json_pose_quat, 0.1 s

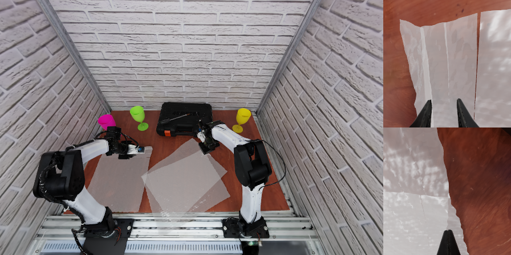R 370 -155 58, 7 3 -100, 47 -88 1, 0. L 376 281 32, 35 -28 -90, -93 2 -36, 32. Camera -52 -54 805, 63 -1 -78, 0 -100 1
{"right": {"position": [0.370, -0.155, 0.058], "rotation": [0.007, -0.969, -0.244, -0.039], "gripper": 0.000}, "left": {"position": [0.376, 0.281, 0.032], "rotation": [0.031, -0.663, 0.713, -0.227], "gripper": 0.032}}

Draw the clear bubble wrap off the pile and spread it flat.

{"right": {"position": [0.370, -0.154, 0.056], "rotation": [0.010, -0.969, -0.245, -0.037]}, "left": {"position": [0.383, 0.284, 0.015], "rotation": [0.027, -0.668, 0.710, -0.221], "gripper": 0.031}}
